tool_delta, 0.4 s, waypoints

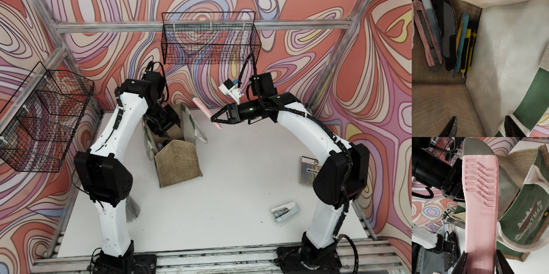R 32 528 503, -93 38 3, 30 68 67, 28. L -121 598 510, 32 93 19, 76 -37 53, 48. Camera 827, 0 78 62, 100 0 0

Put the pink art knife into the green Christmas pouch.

R500500500500500500489 L474518432487506510501
